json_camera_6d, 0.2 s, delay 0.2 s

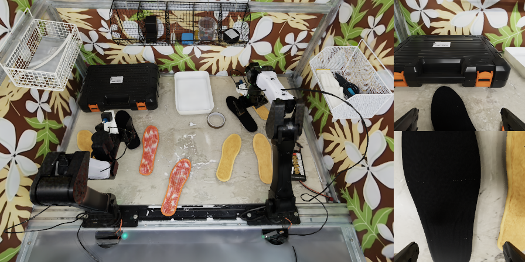R 243 -100 1029, -1 49 87, 91 -35 21, 90. L -323 -43 897, 0 -75 66, 100 -2 -2, 90. Camera 871, 2 -52 -85
{"right": {"position": [0.243, -0.100, 1.029], "rotation": [-0.411, -0.797, 0.444, 0.912, -0.353, 0.210], "gripper": 0.090}, "left": {"position": [-0.323, -0.043, 0.897], "rotation": [-0.029, -0.659, -0.752, 1.000, -0.022, -0.019], "gripper": 0.090}}

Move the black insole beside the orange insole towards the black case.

{"right": {"position": [0.238, -0.091, 1.024], "rotation": [-0.427, -0.769, 0.476, 0.904, -0.353, 0.242], "gripper": 0.090}, "left": {"position": [-0.323, -0.043, 0.897], "rotation": [-0.029, -0.659, -0.752, 1.000, -0.022, -0.019], "gripper": 0.090}}
